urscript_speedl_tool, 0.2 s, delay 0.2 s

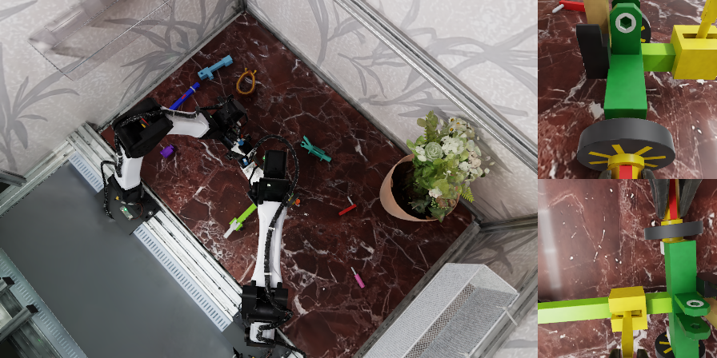R -14 1027 187, -15 97 18, 78 0 63, 8. L -47 1130 296, 67 38 -64, -69 -1 -73, 17. Camera 1166, 0 98 21, 100 0 0

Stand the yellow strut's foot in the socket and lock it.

speedl(in_tool([0.000, 0.000, 0.000, -0.15, 0.04, 0.53]), a=5) # right
rq_move(255) # right
speedl(in_tool([0.001, 0.001, 0.001, 0.00, 0.00, 0.00]), a=5) # left
rq_move(255) # left
